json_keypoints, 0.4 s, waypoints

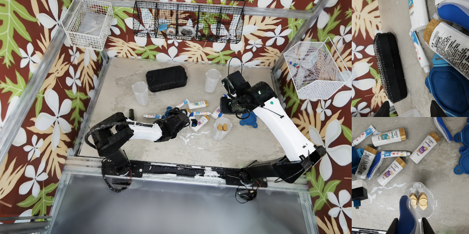R 243 -159 259, 36 7 -93, 8 -100 -4, 26. L 302 62 87, 87 -8 -49, -49 4 -87, 43. Camera -178 43 944, 47 2 -88, 7 -100 2
{"right": {"points": [199.6, -166.9, 370.2, 240.9, -135.6, 259.5, 244.5, -181.5, 257.5]}, "left": {"points": [197.9, 71.6, 146.6, 286.2, 63.5, 59.8, 317.4, 60.7, 114.8]}}

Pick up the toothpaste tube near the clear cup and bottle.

{"right": {"points": [195.8, -169.1, 367.8, 239.7, -144.8, 256.8, 243.2, -186.9, 257.0]}, "left": {"points": [307.3, 62.0, 158.9, 349.9, 61.3, 43.0, 398.6, 64.8, 75.8]}}
